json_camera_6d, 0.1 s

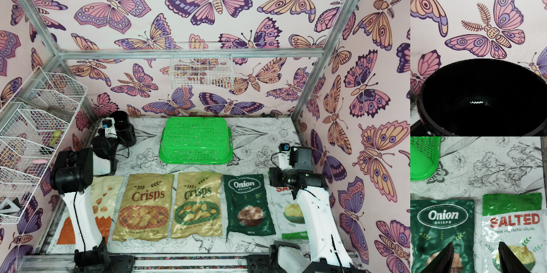R 279 148 805, 0 10 99, 100 -2 0, 55. L -413 -52 1025, 7 -77 63, 100 6 -5, 94. Camera 895, 0 -63 -78
{"right": {"position": [0.279, 0.148, 0.805], "rotation": [-0.020, -0.995, 0.102, 1.000, -0.019, 0.004], "gripper": 0.055}, "left": {"position": [-0.413, -0.052, 1.025], "rotation": [-0.001, -0.632, -0.775, 0.997, 0.057, -0.048], "gripper": 0.094}}

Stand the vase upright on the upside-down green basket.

{"right": {"position": [0.279, 0.148, 0.805], "rotation": [-0.020, -0.994, 0.104, 1.000, -0.019, 0.004], "gripper": 0.056}, "left": {"position": [-0.413, -0.051, 1.028], "rotation": [0.002, -0.641, -0.767, 0.997, 0.057, -0.045], "gripper": 0.094}}
